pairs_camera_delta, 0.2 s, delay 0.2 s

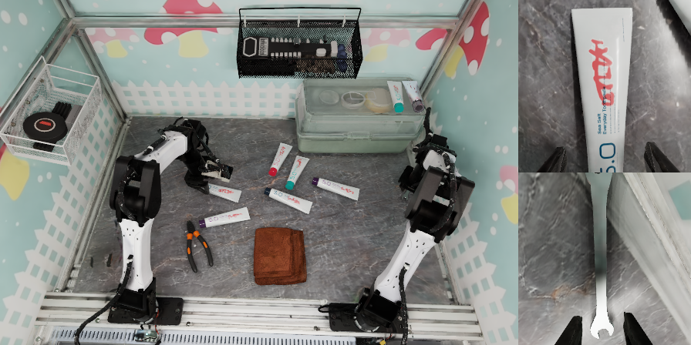R 516 63 1093, 11 44 89, 81 48 -34, 34. L -173 38 1091, 25 59 76, -26 80 -54, 55. Camera 970, 0 -56 -83

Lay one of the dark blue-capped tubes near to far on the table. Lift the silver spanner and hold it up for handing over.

R: position x=+3 y=+4 z=+16 rotation rx=+0.9 ry=+0.3 rz=-0.4 grip=-1 | L: position x=+6 y=+16 z=+21 rotation rx=-0.8 ry=+0.1 rz=+0.4 grip=+1
